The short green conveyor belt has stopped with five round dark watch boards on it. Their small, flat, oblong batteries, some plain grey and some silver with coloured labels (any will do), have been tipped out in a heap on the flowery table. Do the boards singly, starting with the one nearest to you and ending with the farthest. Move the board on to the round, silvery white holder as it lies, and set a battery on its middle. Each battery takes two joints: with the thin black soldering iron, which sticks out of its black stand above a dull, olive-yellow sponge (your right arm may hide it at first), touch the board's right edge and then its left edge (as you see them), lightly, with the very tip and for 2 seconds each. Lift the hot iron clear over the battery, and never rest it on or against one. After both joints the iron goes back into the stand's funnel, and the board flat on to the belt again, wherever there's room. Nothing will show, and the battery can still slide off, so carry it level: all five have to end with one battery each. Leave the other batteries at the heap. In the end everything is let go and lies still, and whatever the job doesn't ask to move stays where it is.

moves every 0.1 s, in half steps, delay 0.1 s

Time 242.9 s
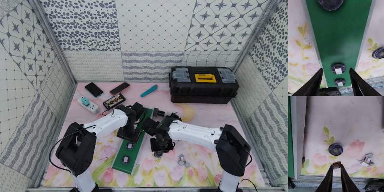C550 R523706329499600498600501507016 L483705342499600499594500465061

R493522502 L479482487
R495526503 L479482487
R496526501 L481486488
R496522501 L484492491
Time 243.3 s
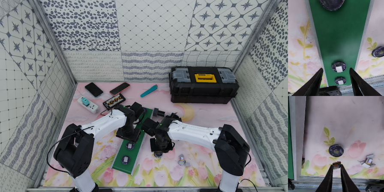C550 R522707329498600498600502507016 L482703342500600500594500465061

R496518501 L490500493
R496514501 L493502496
R497514501 L496502499
R498514499
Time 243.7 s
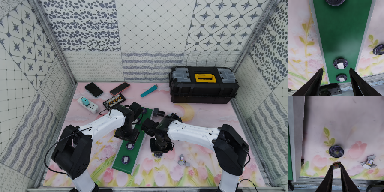C550 R522708329498600498600502507016 L480702341499600499594501465061

R498512499
R498508499
hold
hold
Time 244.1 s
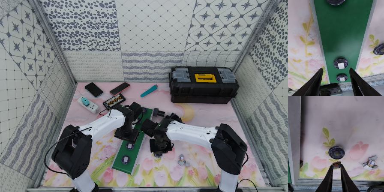C550 R522710329499600497600501507016 L480702340498600499594501465061

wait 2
R505510506
R505518510
R508522513
R507520513
